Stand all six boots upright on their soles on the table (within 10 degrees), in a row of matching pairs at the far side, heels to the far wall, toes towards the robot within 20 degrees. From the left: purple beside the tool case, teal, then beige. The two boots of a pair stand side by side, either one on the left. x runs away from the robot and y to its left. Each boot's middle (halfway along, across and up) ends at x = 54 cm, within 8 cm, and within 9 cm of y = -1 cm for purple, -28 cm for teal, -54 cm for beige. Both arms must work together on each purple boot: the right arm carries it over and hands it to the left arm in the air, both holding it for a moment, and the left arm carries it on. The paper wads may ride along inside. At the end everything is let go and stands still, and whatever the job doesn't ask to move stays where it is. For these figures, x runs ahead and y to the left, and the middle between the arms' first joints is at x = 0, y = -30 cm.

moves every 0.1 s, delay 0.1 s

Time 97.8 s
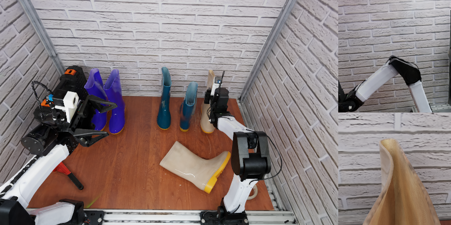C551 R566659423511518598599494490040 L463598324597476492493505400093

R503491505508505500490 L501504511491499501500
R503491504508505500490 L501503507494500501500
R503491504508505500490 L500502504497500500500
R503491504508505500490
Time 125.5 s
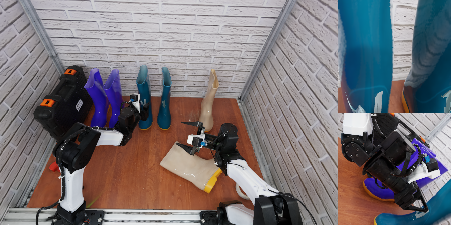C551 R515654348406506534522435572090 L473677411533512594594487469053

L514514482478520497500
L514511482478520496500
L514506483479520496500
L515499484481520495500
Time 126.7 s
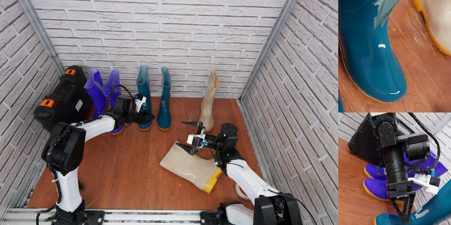C551 R515654348406506534522435572090 L482686395573553543568449448052

L507505468478520495500
L506511465476520494500
L506512463476520494500
L506510463476520493500
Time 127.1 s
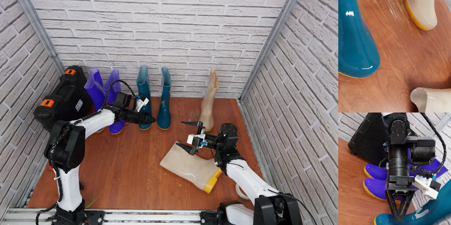C551 R515654348406506534522435572090 L485686387580557519557436449052

L507508462476519492500
L507507461476519492500
L508510460476518491500
L510512458475518491500
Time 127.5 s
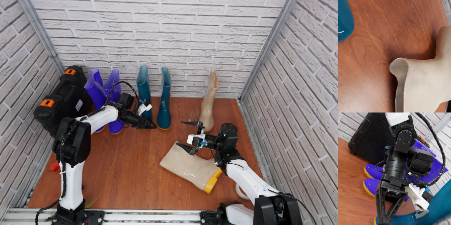C551 R515654348406506534522435572090 L487690378583555494547423457052

L512513456475517491500
L514513456475516490500
L516511458477514490500
L515508463480511491500
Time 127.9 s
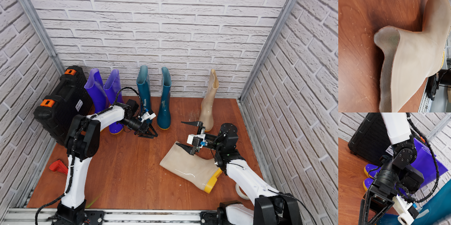C551 R515654348406506534522435572090 L490697367583547470538413469052

L513504470483508492500
L509499480488505492500
L509496486491503493500
L509496489493502493500
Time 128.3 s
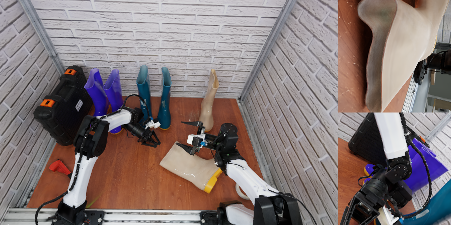C551 R515654348406506534522435572090 L493701359581540457533408478052

L510498489493502494500
L510500489493501495500
L508502489492501496500
L507503490492500496500
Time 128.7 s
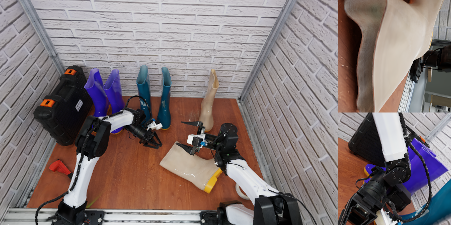C551 R515654348406506534522435572090 L495701356581538455531407478052

L507503491492500496500
L506503491492500496500
L505502494493500496500
L503501495493500497500
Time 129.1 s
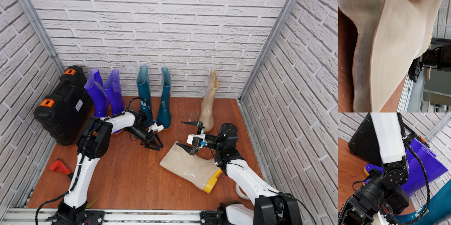C551 R515654348406506534522435572090 L497701355581536453530407479052

L502501496493499497500
L501500497493499497500
L502499497493499497500
L501500497494499498500
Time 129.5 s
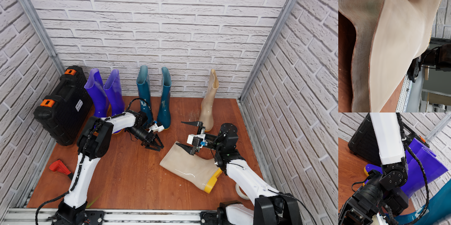C551 R515654348406506534522435572090 L498702354581535453529406481052

L500499497496500499500
L500498498
L500498499
hold
